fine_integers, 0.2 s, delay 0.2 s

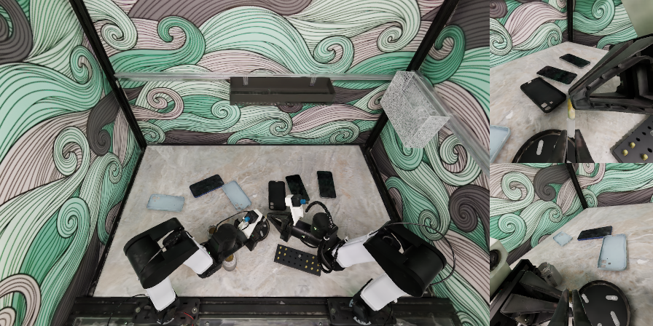R 265 -28 148, 51 85 -12, 74 -51 -44, 4. L 257 2 114, 63 -74 -22, -76 -65 -1, 10. Camera -135 62 908, 64 0 -77, 0 -100 0
26547,-2753,14785,-17801,-5230,-12027,394,25662,152,11410,19126,-8965,15424,951

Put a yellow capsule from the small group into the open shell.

26637,-2618,14647,-17848,-5154,-12146,296,25671,152,11408,19125,-8965,15425,668
